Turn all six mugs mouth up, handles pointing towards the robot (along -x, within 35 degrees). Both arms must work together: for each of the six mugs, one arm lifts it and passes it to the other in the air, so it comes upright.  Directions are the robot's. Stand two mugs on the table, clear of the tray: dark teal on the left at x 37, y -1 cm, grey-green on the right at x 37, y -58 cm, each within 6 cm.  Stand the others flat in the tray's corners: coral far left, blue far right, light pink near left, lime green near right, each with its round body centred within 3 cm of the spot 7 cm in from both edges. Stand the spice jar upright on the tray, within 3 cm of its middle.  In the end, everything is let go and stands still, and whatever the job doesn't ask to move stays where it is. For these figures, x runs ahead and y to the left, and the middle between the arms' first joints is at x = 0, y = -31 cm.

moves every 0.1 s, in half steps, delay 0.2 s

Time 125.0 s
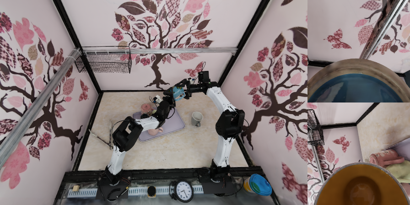C550 R539654408412539527536592486086 L533656404538489592473404499093

R502504513508508491490 L456512417500496502500
R504518523512514480490 L444522407499498506500
R500542533517520462490 L402522434497492516500
R495562540521524449490 L367520470496488524500
R489580541526524434490 L345514501495484530500
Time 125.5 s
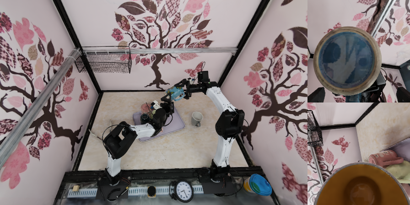C550 R539654408413540527538591485086 L529654389541487590472404498093

R489592541530526424490 L333516515492482533500
R497598540531526416490 L340532510487486536500
R509600538530526412490 L350550499483490540500
R522594536532526410490 L355566490478492541500
R530584534533526408490 L357572484474492540500
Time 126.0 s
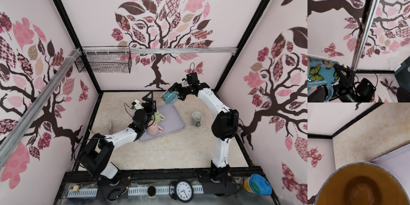C550 R532666411437565543569572493086 L496645384532485593482402490093

R532568526534524411490 L361580471471492539500
R529552521536522413490 L365586461469494537500
R530540516537520421490 L373592449468492533500
R532528516536518425490 L380594444468492531500
R529528519535518439490 L404592448469492523500
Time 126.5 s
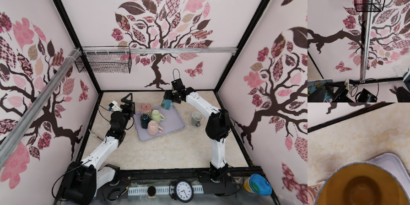C550 R529680411475579556594533497086 L463644378524490597501401490093

R522528522536516449490 L419588453470492519500
R526544523527514464490 L448584470472494511500
R531556522521514473490 L462578483472494507500
R535554522516514480490 L480574496475496502500
R533548520515514482490 L486570501476498500500
